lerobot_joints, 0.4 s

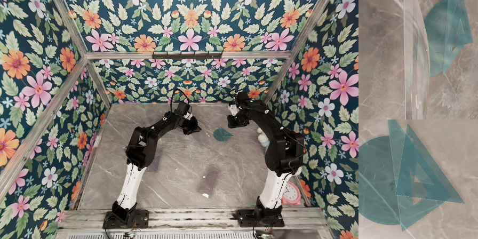R joints 8 113 98 -59 0 -2, 441 -246 144, 28 4 -96, 16 -99 1, 41. L joints -30 131 105 -29 36 -53, 440 -57 105, 11 -74 -67, 16 -65 74, 9. Camera -117 62 902, 62 0 -78, -1 -100 -1
{"right_j1.pos": 8.0, "right_j2.pos": 112.6, "right_j3.pos": 98.4, "right_j4.pos": -58.7, "right_j5.pos": -0.3, "right_j6.pos": -1.6, "right_grip.pos": 44, "left_j1.pos": -30.2, "left_j2.pos": 130.9, "left_j3.pos": 105.2, "left_j4.pos": -28.8, "left_j5.pos": 36.4, "left_j6.pos": -53.3, "left_grip.pos": 9}

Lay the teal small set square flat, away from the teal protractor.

{"right_j1.pos": 8.0, "right_j2.pos": 112.6, "right_j3.pos": 98.4, "right_j4.pos": -58.7, "right_j5.pos": -0.3, "right_j6.pos": -1.6, "right_grip.pos": 44, "left_j1.pos": -28.5, "left_j2.pos": 127.9, "left_j3.pos": 100.9, "left_j4.pos": -25.6, "left_j5.pos": 38.4, "left_j6.pos": -52.8, "left_grip.pos": 4}
